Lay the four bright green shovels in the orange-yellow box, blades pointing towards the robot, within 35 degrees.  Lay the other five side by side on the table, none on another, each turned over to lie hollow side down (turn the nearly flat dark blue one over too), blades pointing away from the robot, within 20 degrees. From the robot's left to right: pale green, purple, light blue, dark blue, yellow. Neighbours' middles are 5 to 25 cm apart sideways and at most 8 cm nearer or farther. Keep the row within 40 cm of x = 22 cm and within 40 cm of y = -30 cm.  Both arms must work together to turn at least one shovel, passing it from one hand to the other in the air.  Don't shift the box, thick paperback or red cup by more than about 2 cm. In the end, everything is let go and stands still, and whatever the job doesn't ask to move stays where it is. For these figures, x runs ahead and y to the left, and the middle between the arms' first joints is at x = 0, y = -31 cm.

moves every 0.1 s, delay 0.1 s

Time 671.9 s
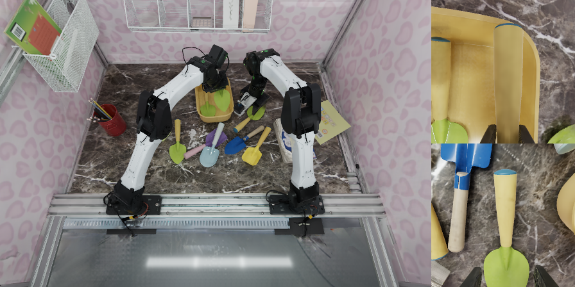C562 R532699391488598483428503569046 L506696423526588540594468509018

R487525493504499501500 L502535501
R488521499506500502500 L503528503
R490521502507501502500 L504523505502500498490
R493518502506502501500 L503519504
R493513502505502501500 L501516502
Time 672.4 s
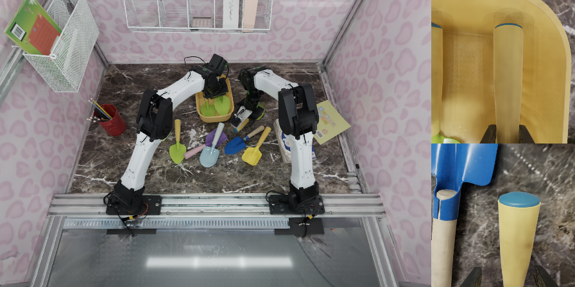C562 R530714386489598482426504567046 L506706423527588540594467509018

R494504504505501501500 L501512501
R496500501503501501500 L501512500
R497499500 L500513499
R497499500 L499511499
R497499500 L500510499499500501514
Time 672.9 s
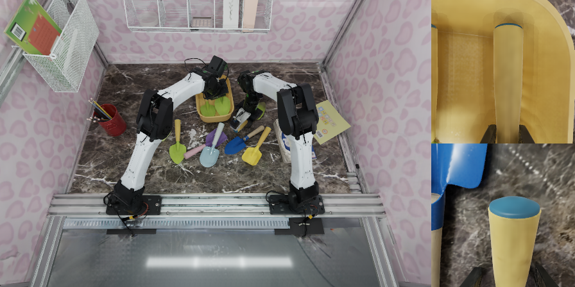C562 R529716387488598484426502567046 L506707423528587541594466508018

R497499500 L500509498499500501513
R498499500 L499508499499500501511
R498499500 L498508499
L499506499
L500506499
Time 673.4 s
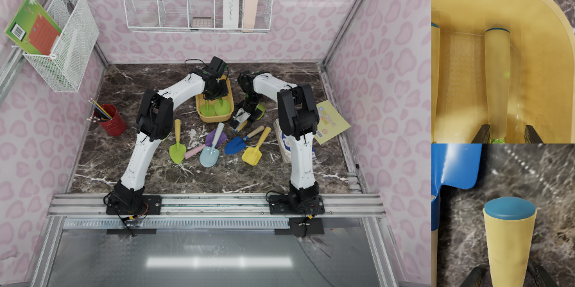C562 R528716387488598486427501568046 L507708424528587541594466508029

R500499499500500499460 L498500498
R500499499500500499460 L497493497
R501499499500500500475 L495479493
R502499499500500500480 L493465489499500502500
R502499499499500500480 L493458489
